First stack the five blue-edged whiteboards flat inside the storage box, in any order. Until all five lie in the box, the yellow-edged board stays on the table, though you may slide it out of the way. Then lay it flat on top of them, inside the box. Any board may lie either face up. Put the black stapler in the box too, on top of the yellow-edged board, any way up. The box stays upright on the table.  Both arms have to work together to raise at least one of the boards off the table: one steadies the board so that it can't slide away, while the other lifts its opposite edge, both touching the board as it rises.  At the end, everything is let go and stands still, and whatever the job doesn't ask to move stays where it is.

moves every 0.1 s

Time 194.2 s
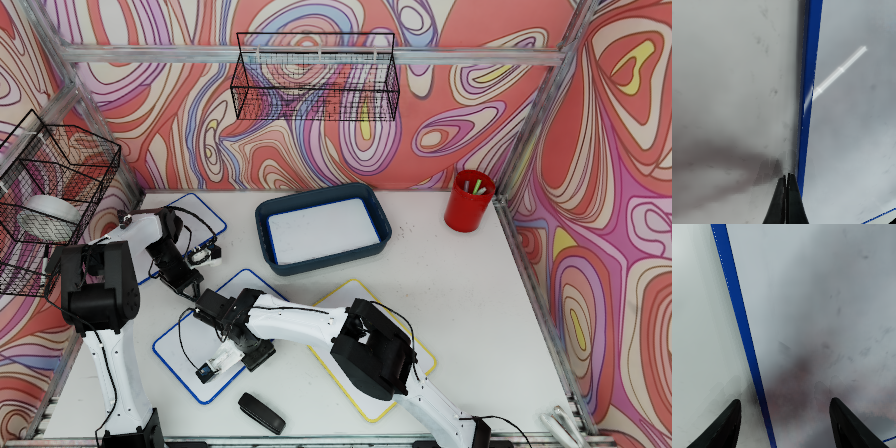C550 R450718339486598515438480576063 L411721371525595479574468441000

R500518500 L500516504
R500517501 L500516503
R500515501 L501517502
R499512501 L502514500
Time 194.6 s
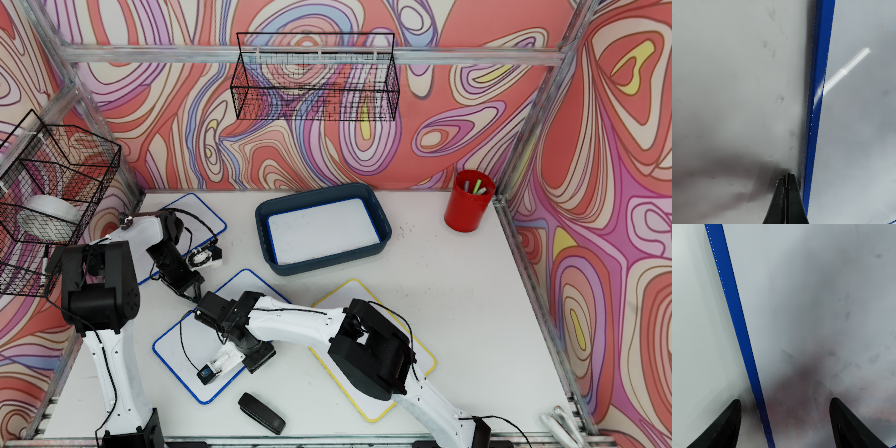C550 R450720339486598515438479576063 L411723371525595481574469441000

R499511502 L502511500
R497510503 L504510498
R495509505 L506509496
R494508506 L507508495
R494507507 L508507494
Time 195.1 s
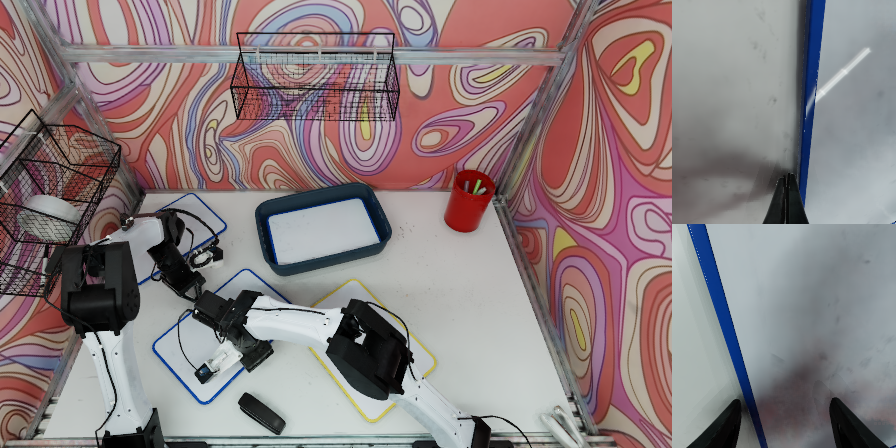C550 R448720340485598515438479575063 L412723371524595481574469440000

R494505508500501501500 L507506493496500498500
R493504509501501503500 L507505491495500497500
R490499512503501506500 L508505488493500497500
R483494515505502509500 L510505484491500496500
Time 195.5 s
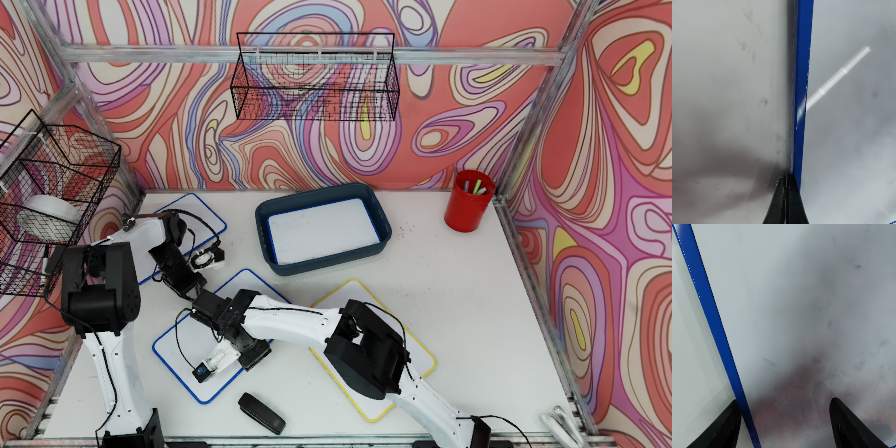C550 R447720340485598515437479575064 L412723370524595481574469440000

R477490520507502513500 L512505480489500495500
R470486525509502517500 L515504475487500494500
R463482529511502520500 L518504471485500493500
R456479533513503524500 L520504466482500492500
R456473533513503524500 L520504466482500492500
R456467533513503524500 L520504466483500492500
R457466534511501528500 L520504466483500492500
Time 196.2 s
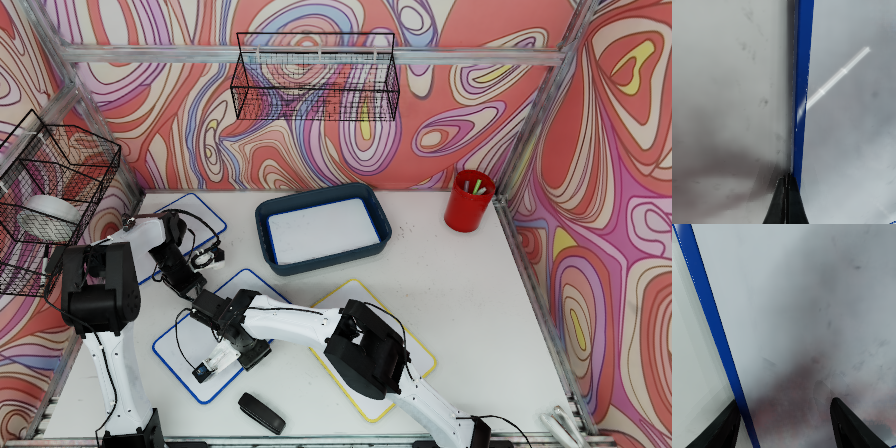C550 R447720340485598515437478574064 L412723370524595481574469440000

R457465535509499532500 L520504466483500492500
R458464535507497536500 L520504466482500492500
R458464536505496538500 L520504466482500492500
R459463536506496539500 L520504466482500492500
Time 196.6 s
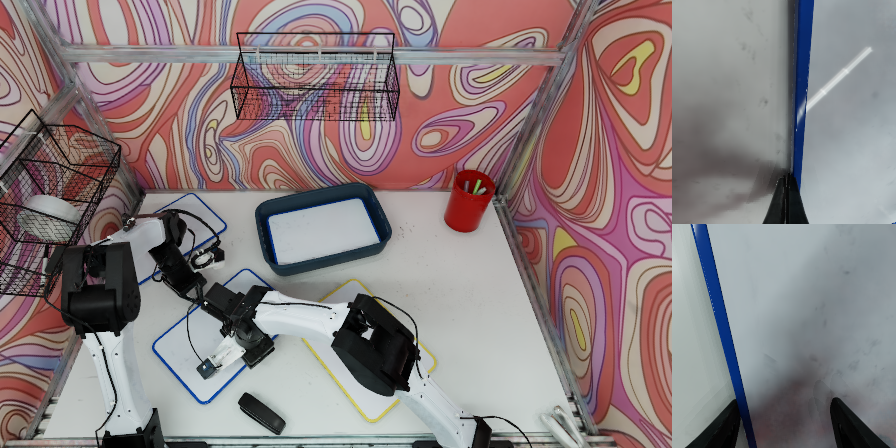C550 R447719340474596508437477574064 L412723370524595481574469440000

R461463536507495539500 L520504466483500492500
R462463536509495539500 L520504466483500492500
R463463536510495539500 L520504466483500492500
R466462535513494539500 L520504466482500492500
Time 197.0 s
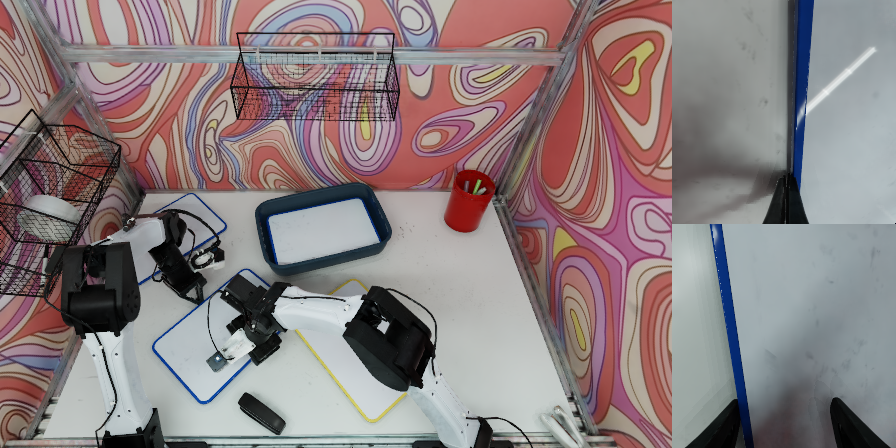C550 R447719340457590498438472573064 L412723370524595481574469440000

R468462534516493540500 L520504466482500492500
R469462533521494538500 L520504466482500492500
R471462532524495536500 L520504466483500492500
R473464531527496533500 L520504466483500492500
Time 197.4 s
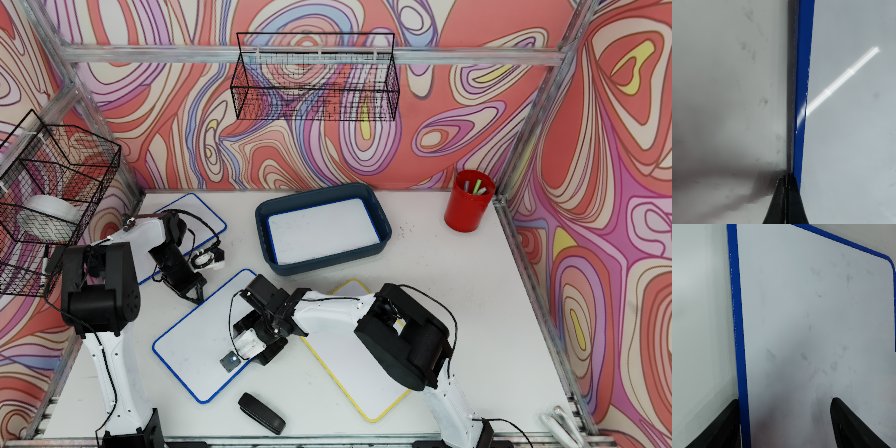C550 R447717339440580496439458567065 L412723370524595481574469440000

R475466530528497531500 L520504466482500492500
R477470530529499530500 L520504467482500492500
R480473529528500529500 L520504466482500492500
R485477527527502527500 L519504468483500492500
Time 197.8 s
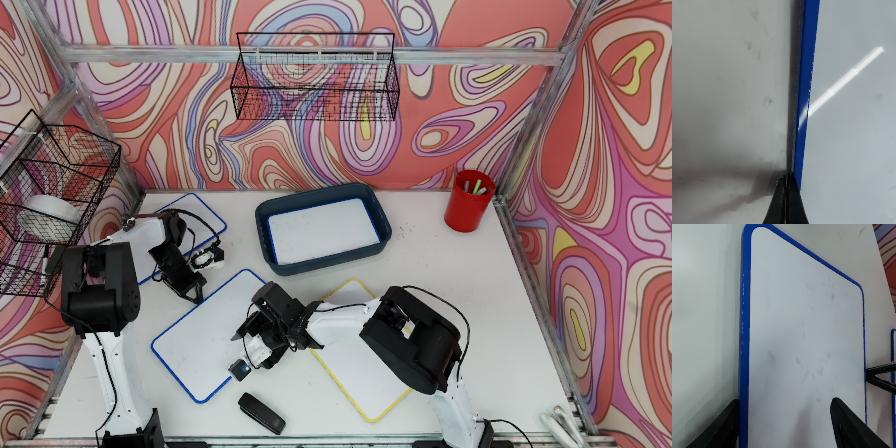C550 R446716339427569500444441558064 L412723371523596482574471440000

R490481524525504524500 L519504469484500492500
R495484521523505521500 L518504471485500492500
R500500500500500500500 L500500500500500500500
R500500500500500500500
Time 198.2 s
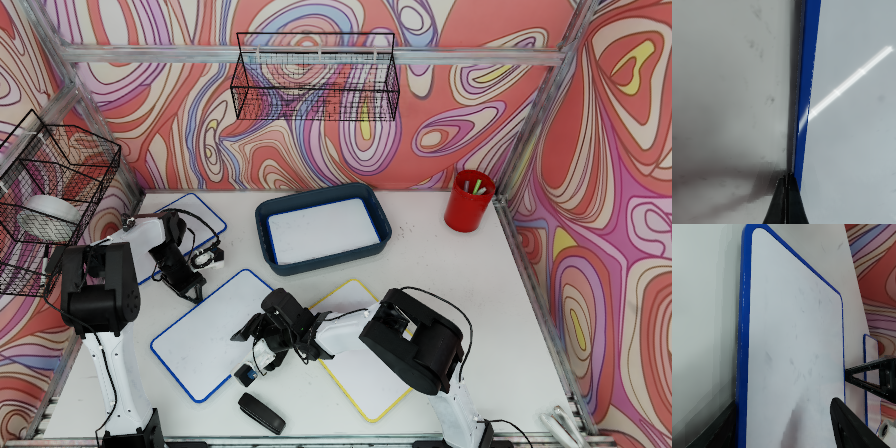C550 R445715339421561503449432553064 L411723371522596482574471440000

R497500504498500497500
R498499504
R498499504
R499496508505503505500 L506502492495500497500
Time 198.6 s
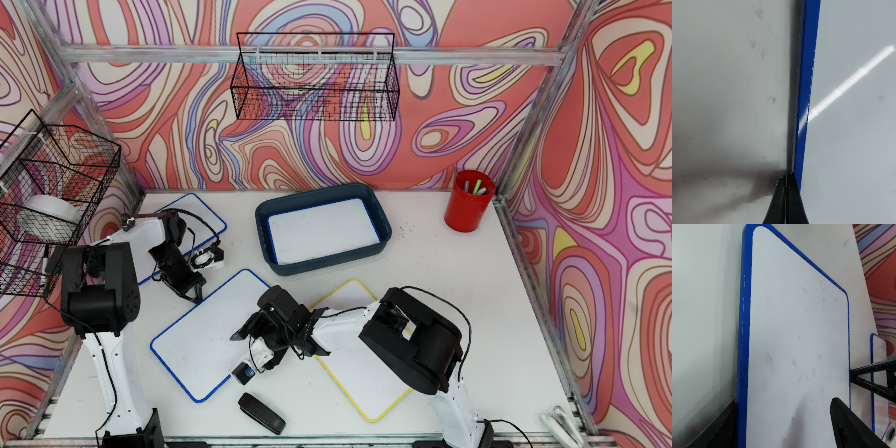C550 R445715339423564502447434554064 L411723371522596482574471440000

R499493513511504509500 L511503485492500495500
R500490518515506513500 L515504478488500493500
R500487522519508516500 L520506471485500491500
R504487518518508515500 L518506474486500492500
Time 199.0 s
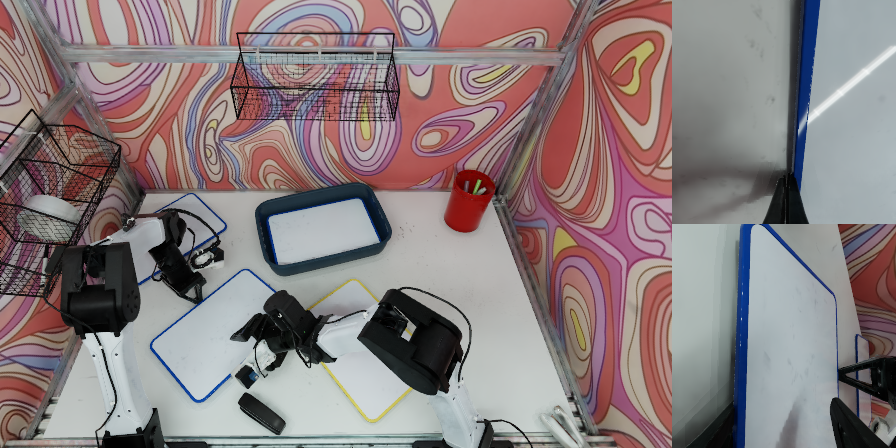C550 R445715339417556507454426549064 L411723370522596482574471440000

R507487514517507513500 L516506477487499493500
R509486510514507511500 L514507480489499494500
R510486507512506510500 L511507484491499495500
R509483507512505511500 L511504486492499495500
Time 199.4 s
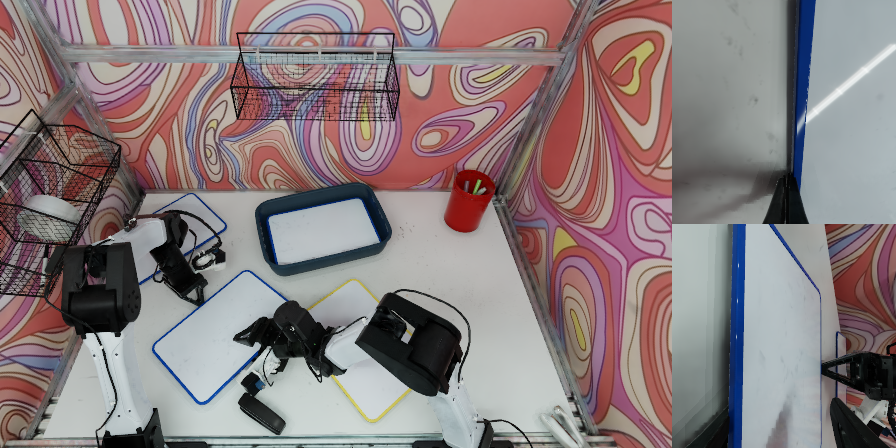C550 R447714339413547514462417541064 L413723369524595479574469440000

R508479508512505512500 L511502487494499495500
R506476508513504514483 L511502487494499496500
R504473507513504515483 L510502487494499496500
R500468509512503515468 L509502488494499496500
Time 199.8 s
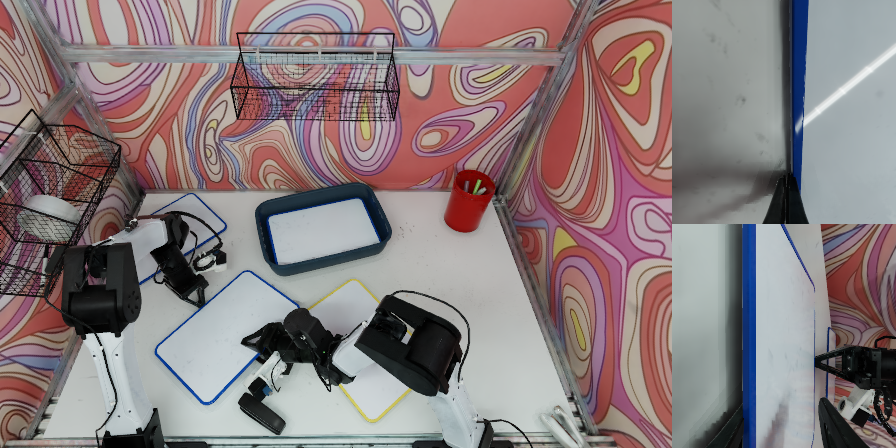C550 R449714339411542519466413535042 L414723368524595479574468440000

R495465510510502514476 L508502489494499496500
R493466511508502511477 L507502491495499497500
R493468511506502509488 L506502492495499497500
R493468511505502509494 L506502492496499497500
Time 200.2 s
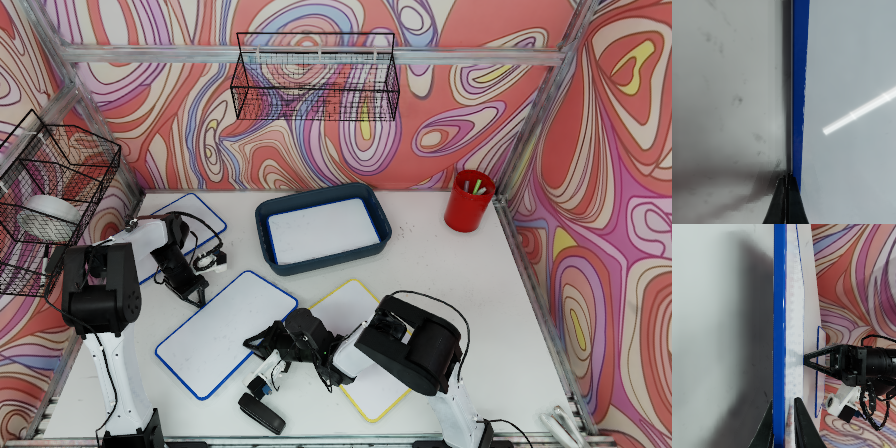C550 R448712340410538521470410532013 L414723368525594478574467441000

R494472508504501508487 L505502495497499497500
R497478505503501506487 L503503497498499498500
R500485503500501504493 L503503497
R503495501499501501495 L504503497498499498500
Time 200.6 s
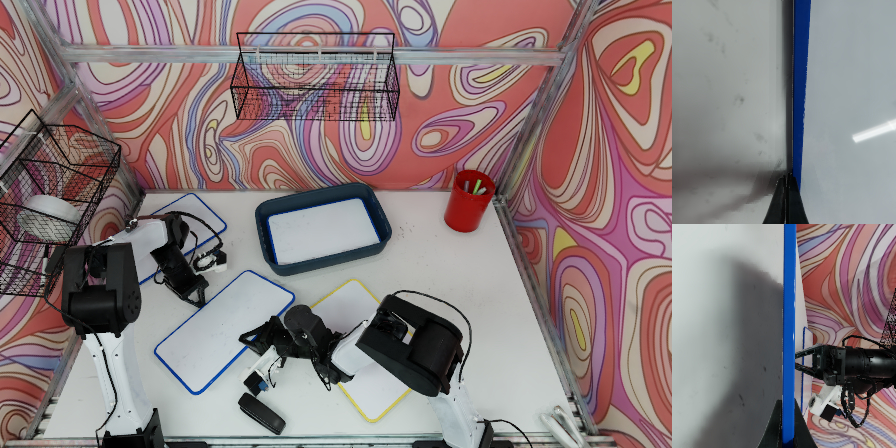C550 R446707341408533522474408529006 L414723368524595479574468441000

R503495501499501501495 L504503497498499498500
R503495501499501501495 L504502497498499498500
R503495501 L504503497498499498500
R503495501 L504503497498499498500
R503495501 L503502497498499498500
R503495501 L503502497498500498500
R503496501 L503502497
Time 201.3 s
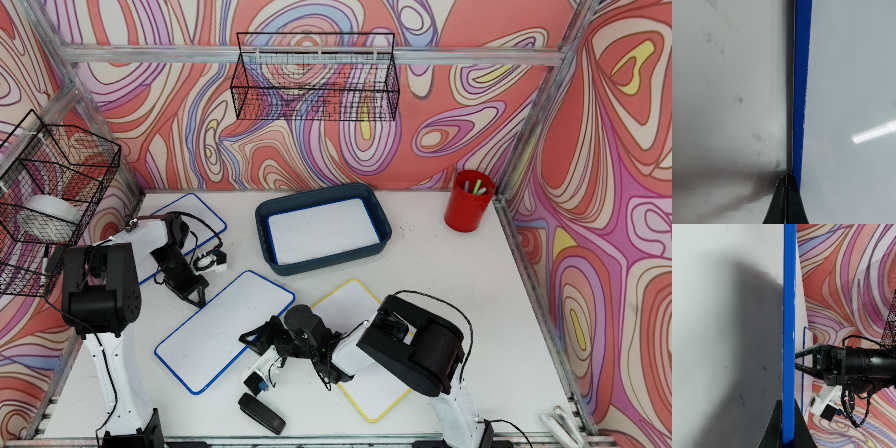C550 R447707341408533522474408529006 L414723368525594478574467441000

R502496500 L503502497
R501497500 L501502498
R500497500 L501502498
R500497501 L500502499
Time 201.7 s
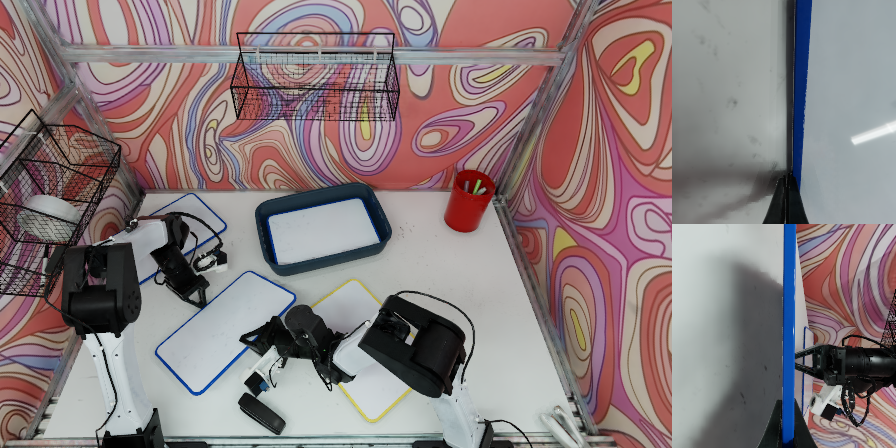C550 R447707341408533522474408530006 L415723367526594478574466442000

R499497501 L500502499
R499497500 L500502499
R499497500 L500502499
R499497501 L500502499
R499497501 L500502499
R499497500 L500502499
R499497500 L500502499
R499497501
R499497501
R499498500
R499497500
R499498501
R500498501
R499497500 L500501499
R498496500
R498490500 L500497499
R499484501 L500493499
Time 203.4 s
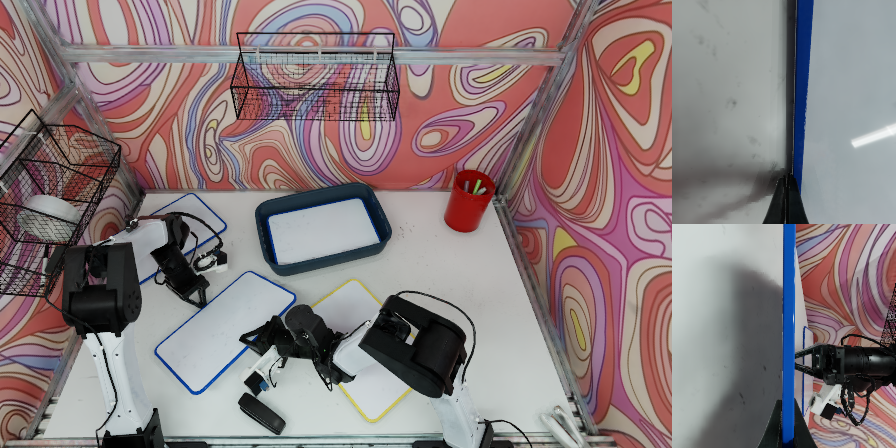C550 R447706341408533522475408531006 L415723367526594477573465442000

R500474500 L499483501
R500466500 L497474504502500501500
R499454501504499500495 L486467515504499502500
R498446502505498500495 L475464525506499502500
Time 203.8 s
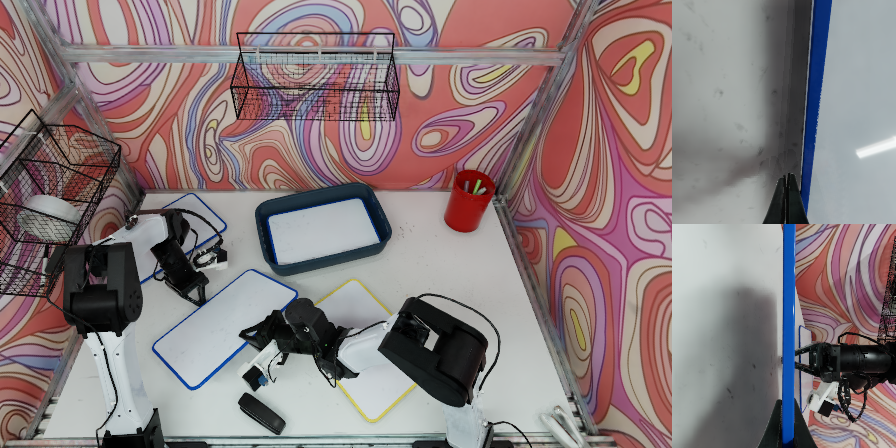C550 R448698340408534521475410535006 L415717368527593475573463442000

R498451504505498499495 L470474535511501505500
R499461505504498498495 L468491535512503508500
R501473505503499495495 L469504532513505511500
R502480506502499494495 L470508537515506513500
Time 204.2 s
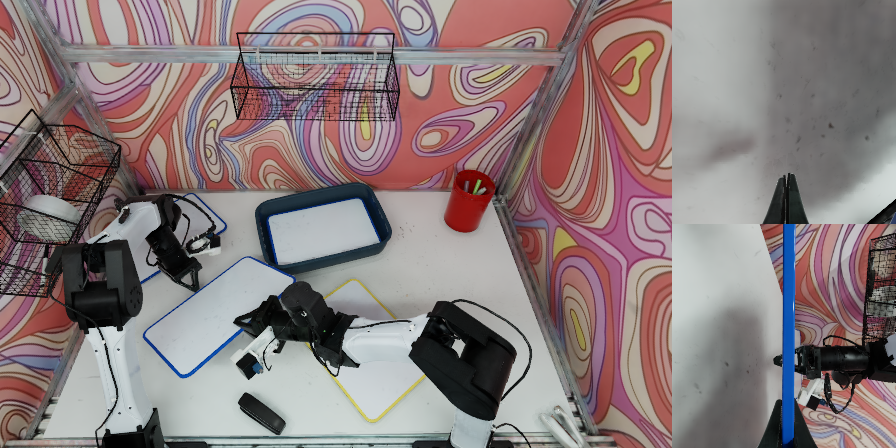C550 R448686341409535522474410536006 L410715375524595480573469439000

R504471510503500496495 L466506548520505515500
R505459515505501499495 L463503556523505516500
R506452518507501501495 L462502558523505516500
R508455525508503502495 L460500560523504517500
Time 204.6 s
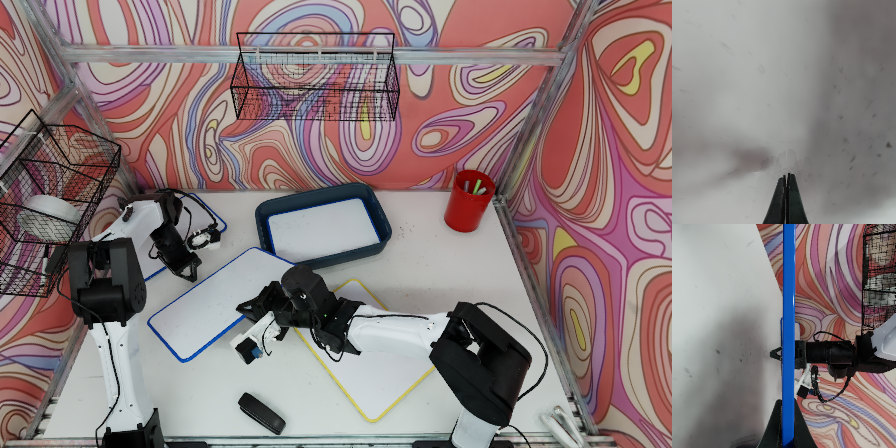C550 R450678346411537525474412539006 L405719386514599491571484432000

R511463530508504501495 L458499560523503518500
R512472532507505500495 L458496558523502518500
R513479535507505500495 L457493559523502519500
R513482536508505500495 L456490561524502519500
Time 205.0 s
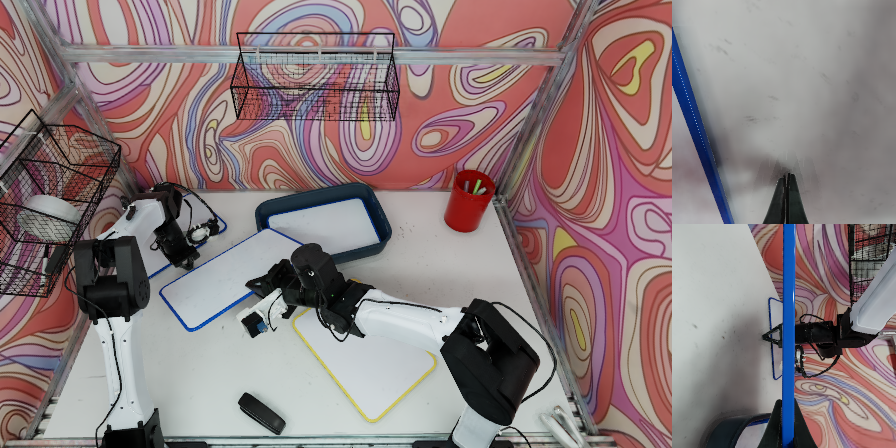C550 R455673356413537533478411541006 L398723398502600503569501428000

R511484535508505500495 L457488559523501519500
R512488537508505500495 L455485559524500519500
R512492539507505499495 L453483561524499520500
R511497537507505498495 L455483558523499519500
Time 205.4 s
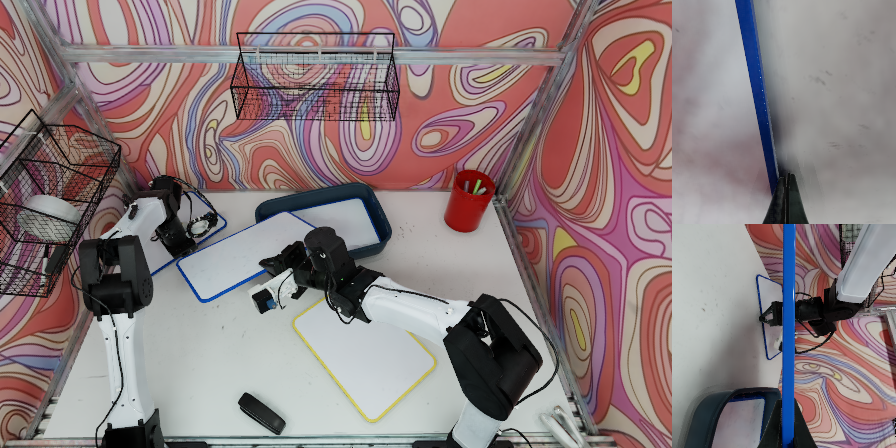C550 R461670368416535541483411542006 L392723410493598516566517427000

R513499538506505498495 L451480560525498521500
R515500538506505497495 L447478561526497523500
R509498528506503498495 L451478551523496520500
R502496518506500498495 L451478551523495519500
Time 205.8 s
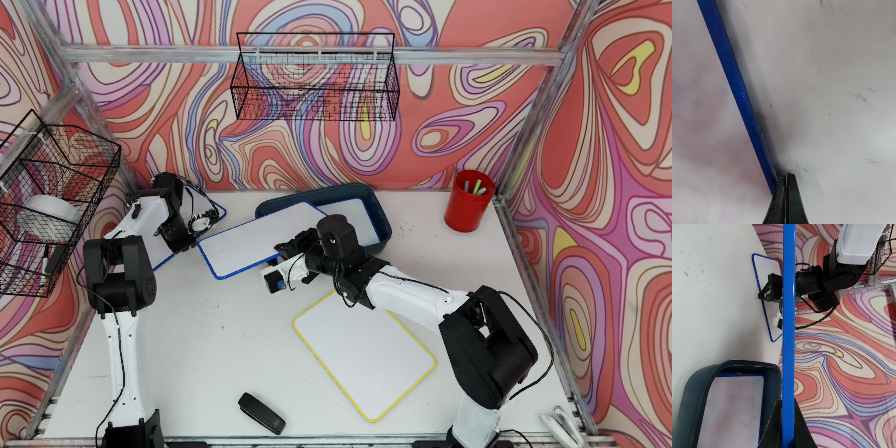C550 R467671378420536548486411544006 L391723413489598519562522425000

R496495507507498498495 L451478551524494518500
R493495503507497498495 L452478551524493517500
R493495503507496498495 L451478551525493517500
R493495503507496498495 L452478551525493517500
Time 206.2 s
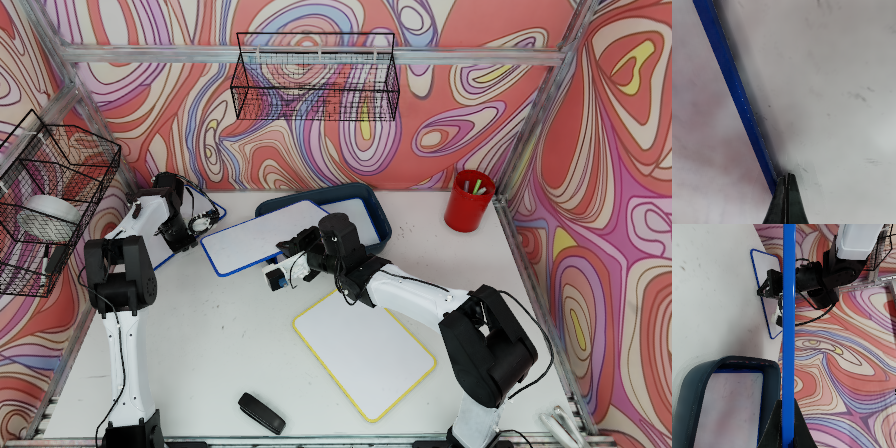C550 R468671379421536549486411543006 L391723413488598518562522424000

R493496503506497498495 L452478551525493517500
R495497501505497499495 L451478551525493517500
R496498499503498499495 L451478551525493517500
R497498498 L451478551525493517500
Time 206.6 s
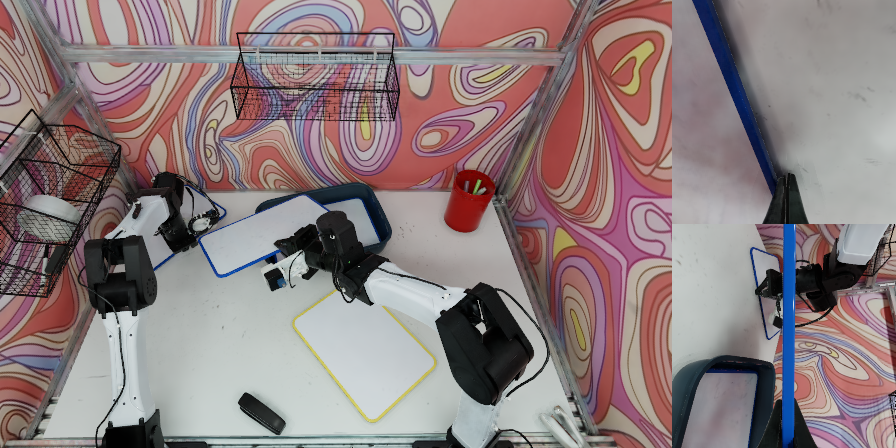C550 R467671380420535549483409539006 L391723413488598518562522424000

R498498499 L452478551525493517500
R499498500 L452478551525493517500
L451478551525493517500
R500500500 L500500500500500500500
hold
L498500502
L493499503
R503501504 L495491501
R506501508500502500495 L496484500
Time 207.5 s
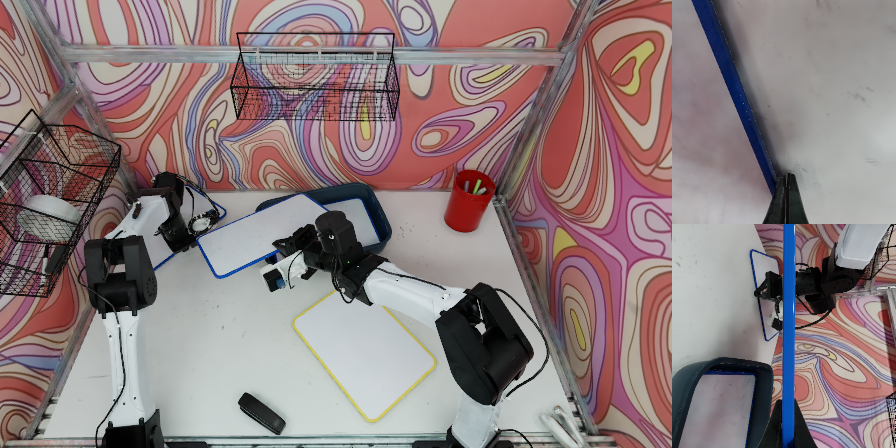C550 R466671379420535548483409538006 L391723413488598518562521424000

R511502515500504500495 L495469500
R515502521500505500495 L493454503503499502500
R514500519500505500495 L491456509505499502500
R514499519500505500495 L481457520510498506500
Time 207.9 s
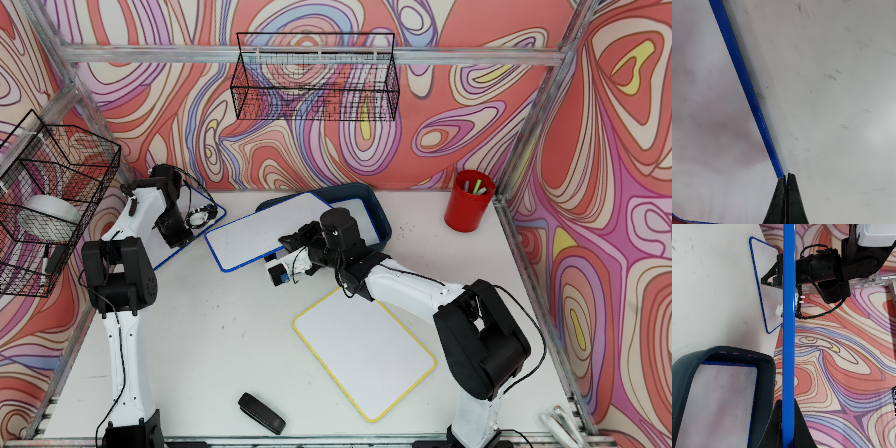C550 R469672384422536551484409539006 L392715412489598515562518423000

R513498517500504500495 L473463524512497509500
R514498517500505500495 L468467528513497512500
R514501515500504500495 L464475532515496513500
R515502515499505500495 L460482534516496514500
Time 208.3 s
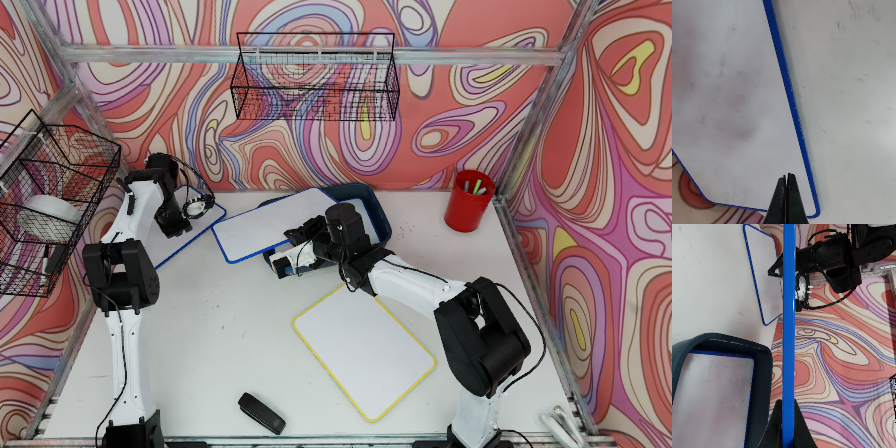C550 R472671388423535554486409539006 L389710417485597521561526425000

R514502515499504500495 L456487537518495514500
R513502515499504500495 L454487543520495515500
R514501516500505500495 L450486547523494517500
R516500517500505500495 L446485550524494518500
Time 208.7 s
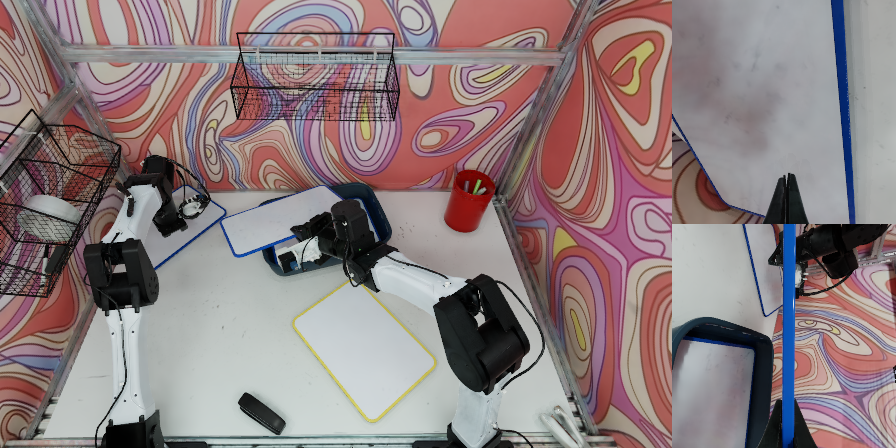C550 R475672391425536556487409540006 L381713424477593528560536429000

R516500516500505500495 L448483547524494518500
R518500519500505500495 L445484545524493518500
R519500520500506500495 L442483545525491519500
R517500517500505500495 L447482539523492518500
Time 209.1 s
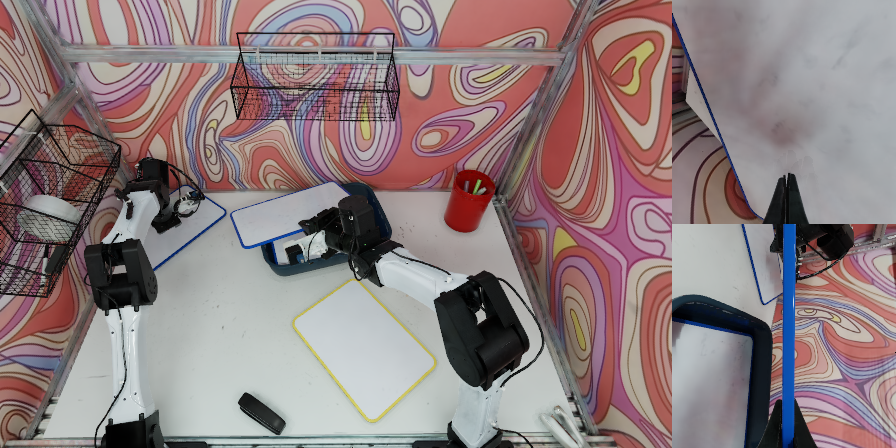C550 R480673396428536560489409541006 L371716433466586539557552436000

R518501517499505500495 L444483536523490519500
R519501518499505500495 L441482535524490520500
R516501515499505500495 L448478531522490518500
R517502514499505500495 L447477527522490518500
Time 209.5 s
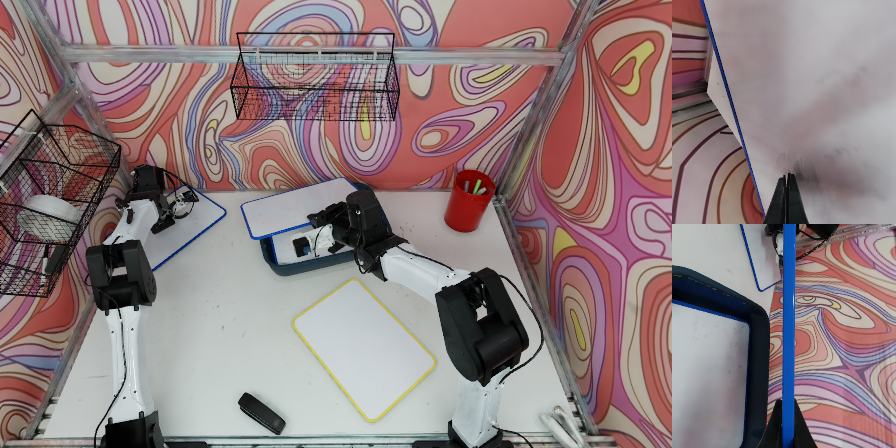C550 R484673401431535563491409541006 L361720439455576546553564445000

R516503513499504500495 L449474523521489517500
R516503513499504500495 L451472522521489517500
R515502512499504500495 L457471518519490514500
R513501510499503500495 L460474514517491513500
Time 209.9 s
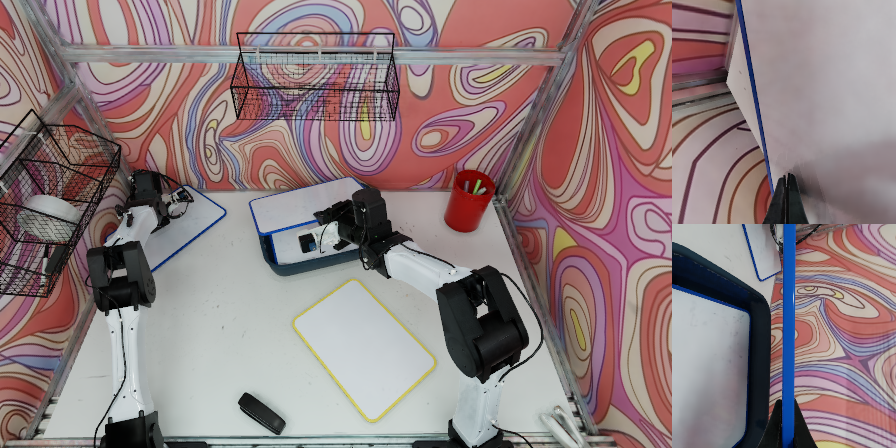C550 R488674404433536565492410542006 L354721443447568551549574454000

R511500508499503500495 L463477510515491511500
R510500508 L464478508514491511500
R510501507 L466480506513491510500
R510503507499503500495 L468481505512492510500
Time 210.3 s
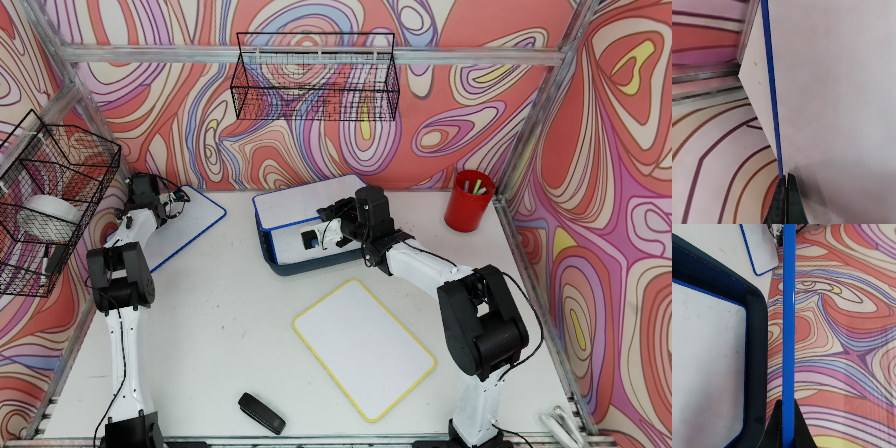C550 R489673406434535566493409541006 L350721445443563553547578459000

R510504506499503500495 L468483504511492509500
R510504506499503500495 L468484503510492509500
R510503507499503500495 L469485502510492508500
R509503506 L471485501509492507500
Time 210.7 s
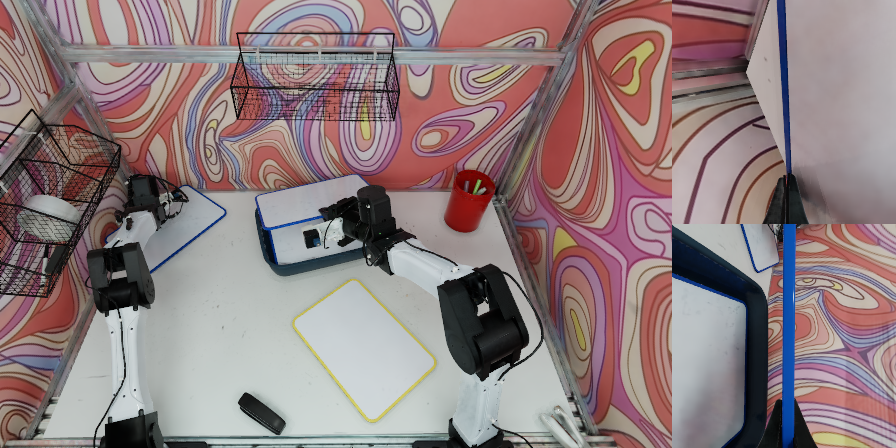C550 R491673407434536567493409542006 L348721446440559554546580462000

R508502505 L473485500508493506500
R506501504 L475485499507493506500
R506501503 L476485499507493506500
R506501503 L476485499507493506500
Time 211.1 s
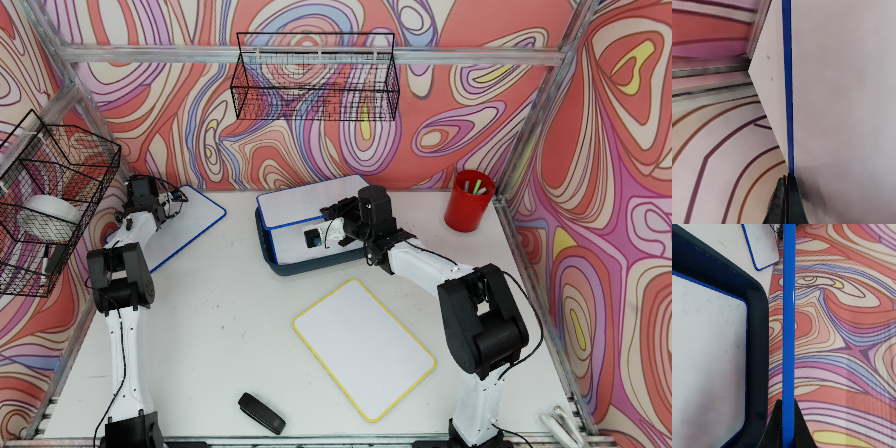C550 R491674407435536567493409542006 L347721446439559554545581463000

R505501503 L476485499507494506500
R504501502 L479485500507494505500
L485485502506496504500
L495484506506498503500
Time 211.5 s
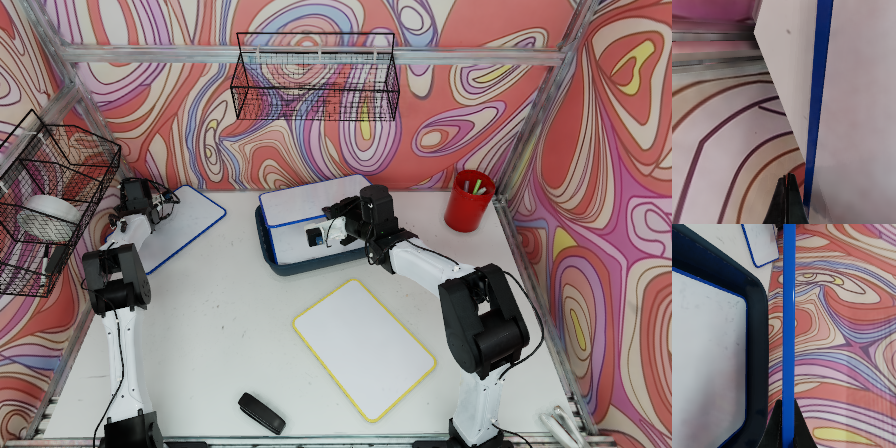C550 R492674408435536567494410542006 L340721443434556551545583467000

L502485508505501502500
L504488508504501501500
L503490506503501501500
L502492504
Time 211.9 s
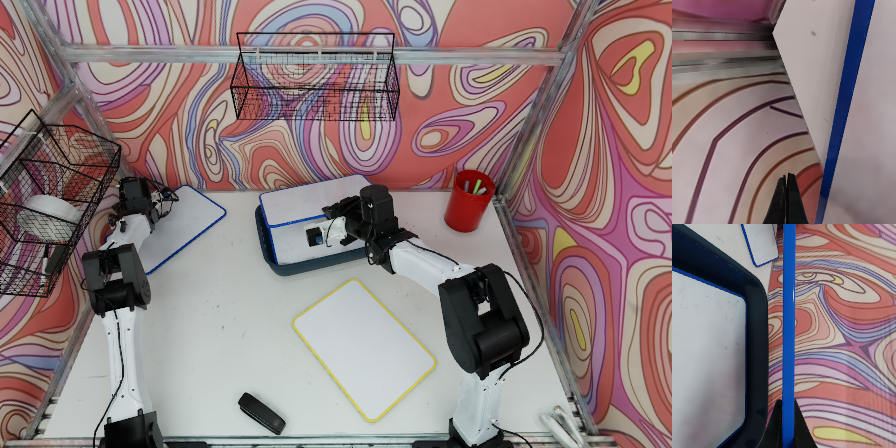C550 R492674408436536568494410542006 L340719444433553552544585470000

L502494503
L502495502
L502496501
L502498501
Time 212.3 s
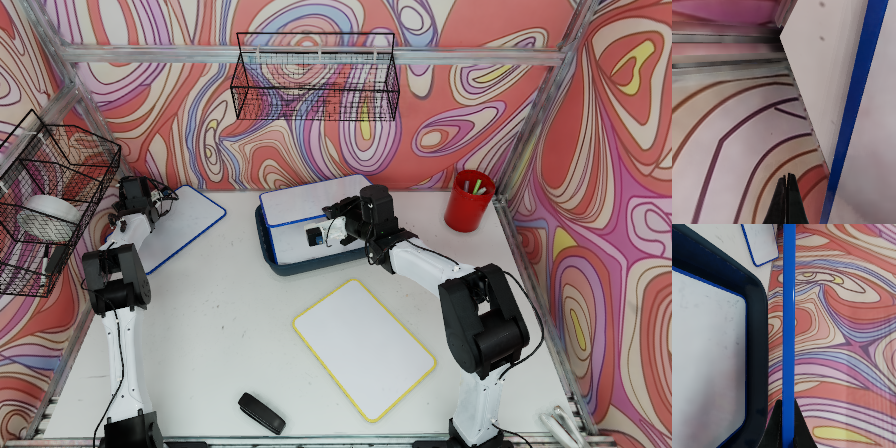C550 R492674408436536568494410542006 L340718445433552553543585470000

L502498500
L501498500
hold
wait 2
R500516501
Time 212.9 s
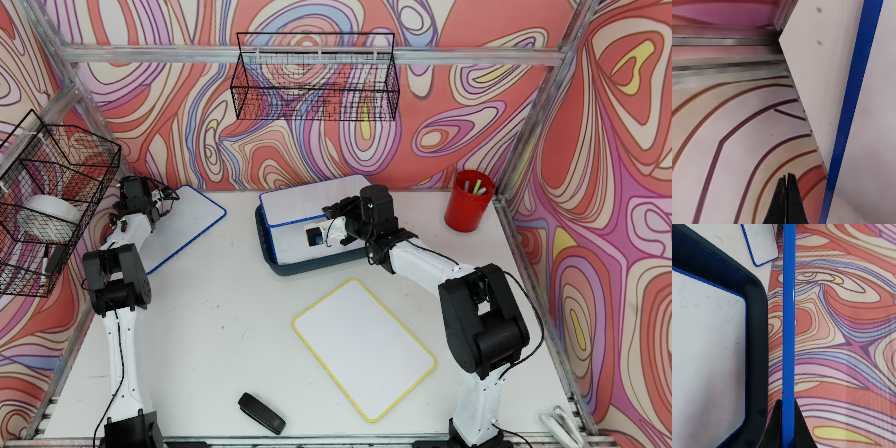C550 R492674408436536568494409542006 L340718445433552553543585470000

R501530502
R501531502
R501539501
R500536501
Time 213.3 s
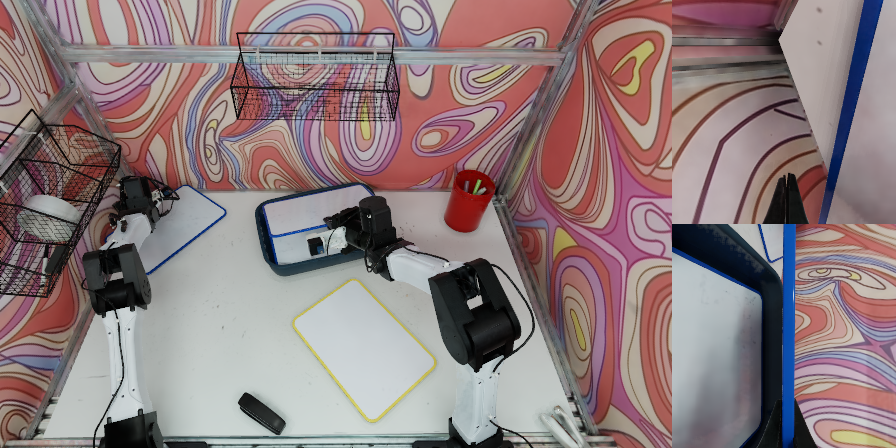C550 R493685408436538567493410544006 L340718445433552553543585470000

R499525502
R499524502
R499522502
R498520503
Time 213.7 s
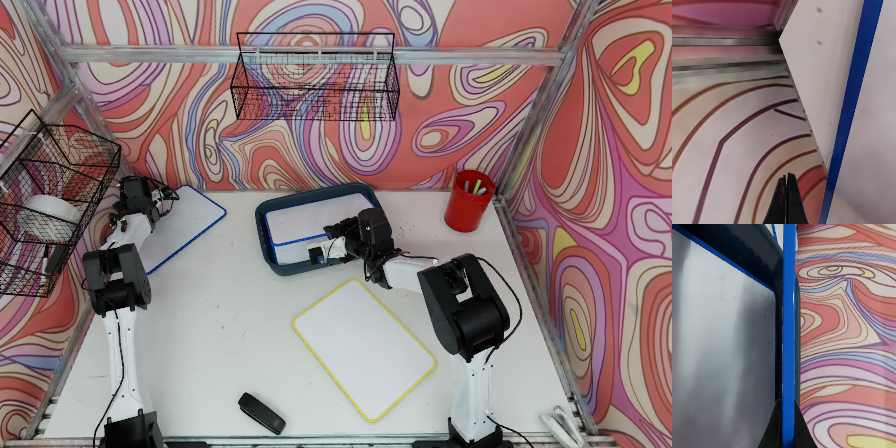C550 R493694409436537568494410543006 L340718445433552553543585470000

R498521503
R498516504
R499511503
R499509502493500499515
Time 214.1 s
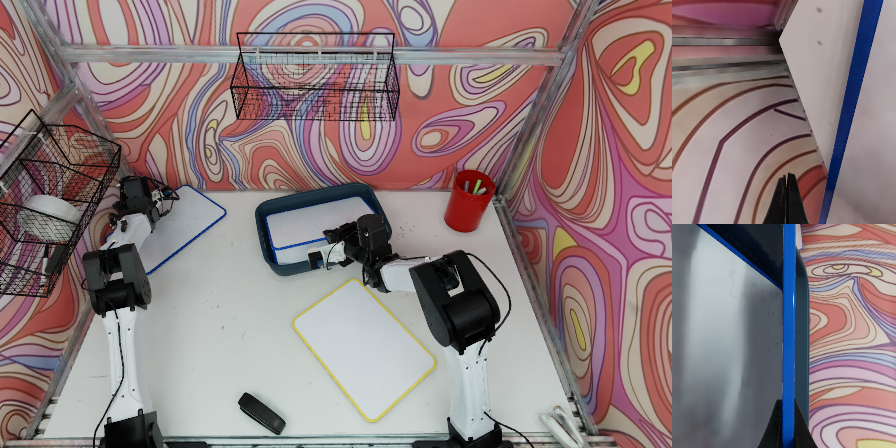C550 R492698410436536568494410542007 L340718445433552553543585470000

R499511501486500496515
R499511501479500494529
R500513499473499493518
R502517495469499492526
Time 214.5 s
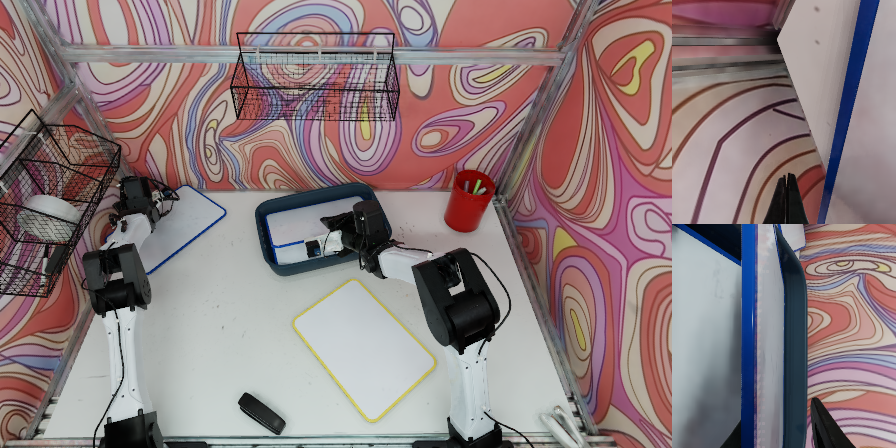C550 R491694414437544564492414550041 L340718445433553553543585470000

R504521490466499491517
R505531484463500489518
R507541479461499488510
R508546474460499488505
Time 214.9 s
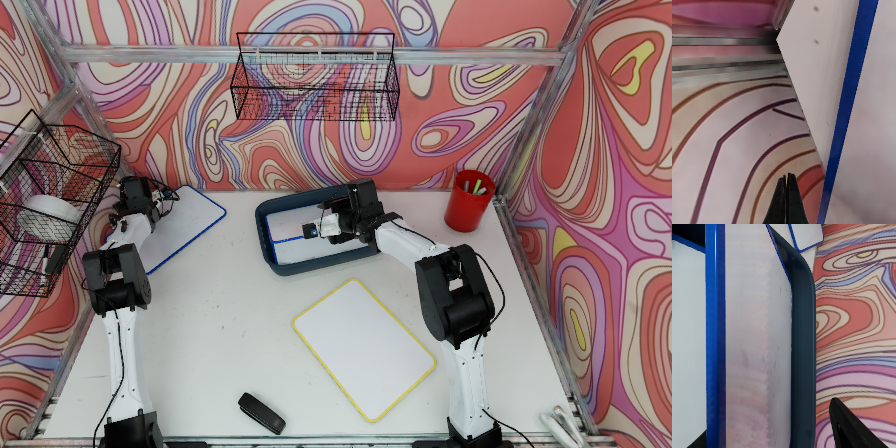C550 R490692416440560554487427567063 L340718445433553553543585470000

R509545471461499489500
R510536468468500491500
R510527467476500494500
R510516466481499496500
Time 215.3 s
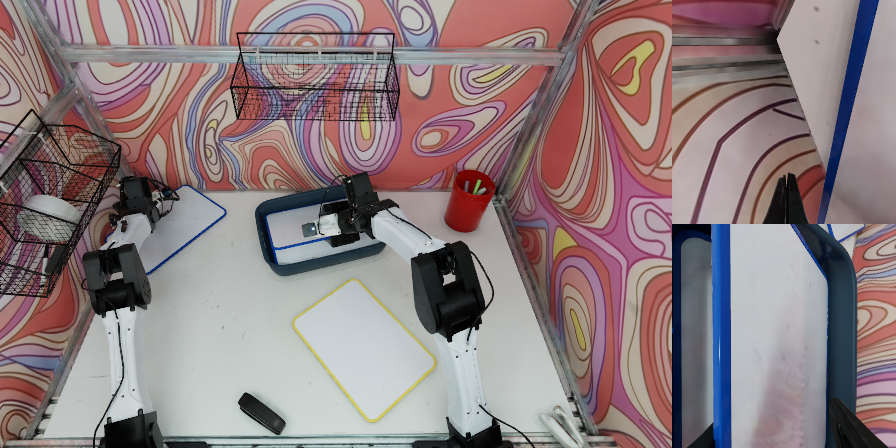C550 R491698413445573541483442580063 L340718445433553553543585470000

R509505469486499497500
R508494470488499498500
R507484470490499499500
R506465474492499499500
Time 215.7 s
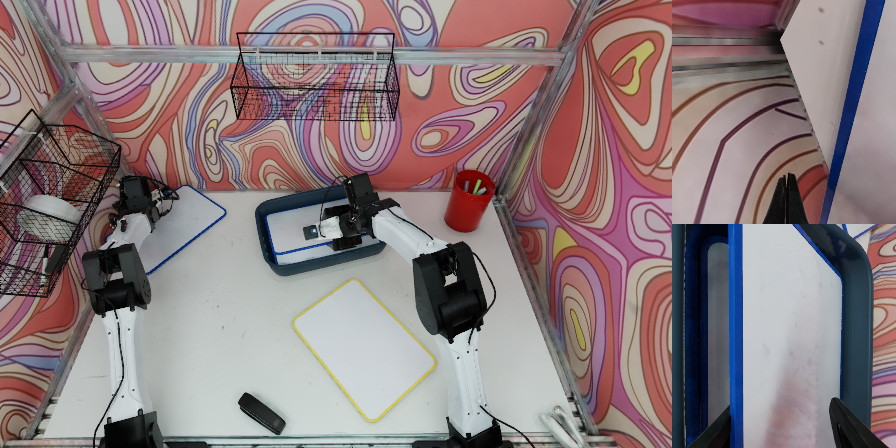C550 R493698409447576537482447583063 L340718445433552553543585470000

R505450477493499500500
R503457481493499500500
R503471481494499500500
R505489478492499499500
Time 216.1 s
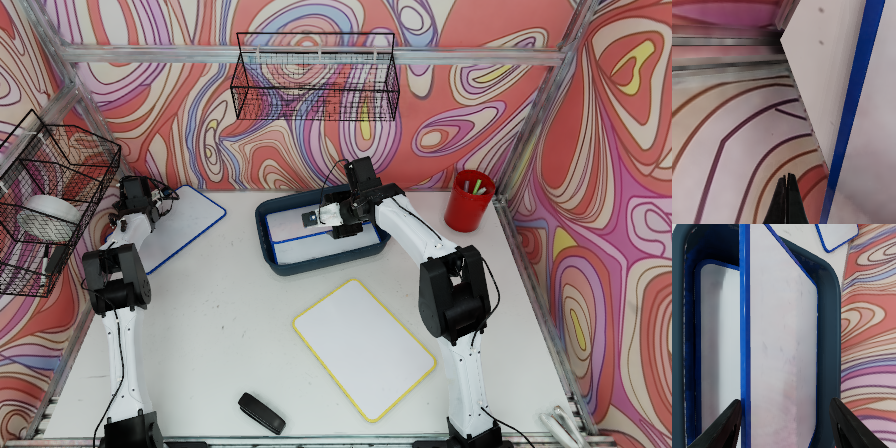C550 R493686410446575539483445582063 L340718445433552553543585470000

R505499478491499499500
R504501479491499499500
R504500479491499499500
R504500481492499499500
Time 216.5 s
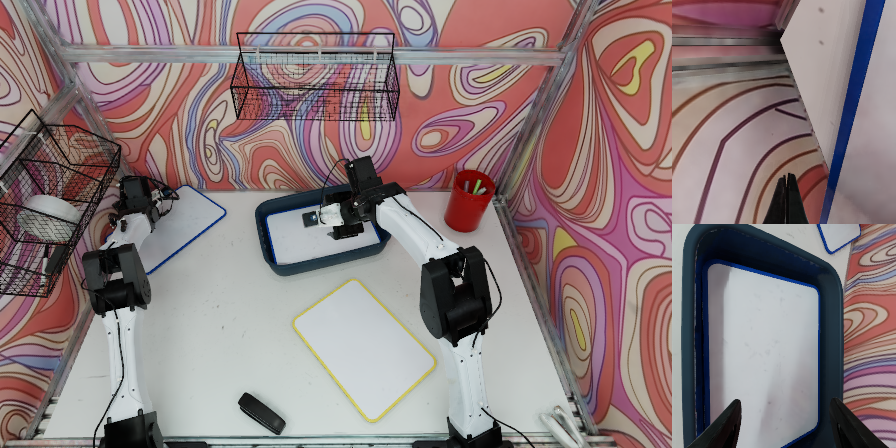C550 R493685408446576537483447583063 L340718445433552553543585470000

R503502484493499499500
R502505488494499499500
R501507492496499499500
R501506496497500499500
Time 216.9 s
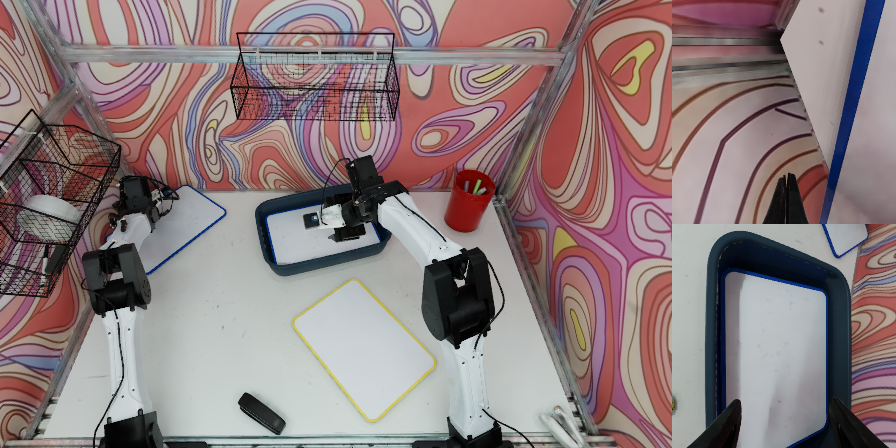C550 R494685404446577533482451585063 L340718445433552553543585470000

R501504499
R500503500
R499502501
R499502501
R500502502
R500502502
R500502502
R500502502
R500501502
R500501502
hold
R500501501
R500502501
